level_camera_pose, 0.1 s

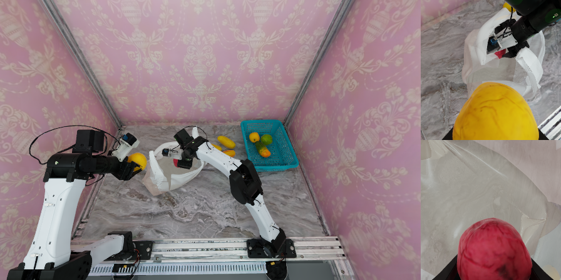R -149 773 491, -41 88 24, 8 -23 97, 61. L -288 573 347, 37 79 48, 82 -4 -57, 60. Camera 880, 0 77 63, 100 0 0
R463693373459588524508477597061 L428643337537579548582496443060

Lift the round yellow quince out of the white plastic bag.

R463674368453583531512471595055 L427631336549569553574499433055
